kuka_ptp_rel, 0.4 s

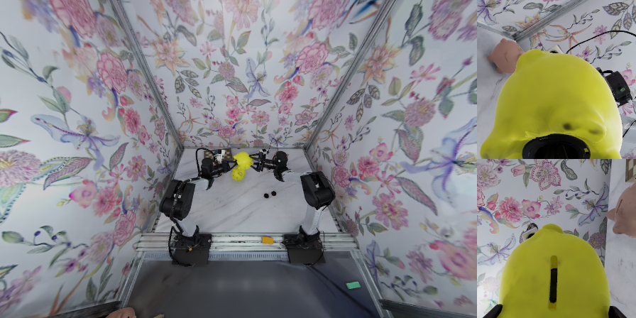R joints 17 111 61 48 -59 90, 411 -21 233, 24 97 0, -2 0 -100, 75. L joints -15 98 46 51 50 -60, 390 72 232, 43 -90 -2, -44 -23 87, 1. Camera -133 55 885, 65 0 -76, 0 -100 0

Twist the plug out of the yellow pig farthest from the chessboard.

R: PTP_REL {A1 -1.37, A2 -3.30, A3 2.96, A4 -15.39, A5 -1.16, A6 -12.13}
R: GRIP(37.8)
L: PTP_REL {A1 3.18, A2 -9.36, A3 -3.44, A4 -14.07, A5 -0.90, A6 2.96}
L: GRIP(0.0)
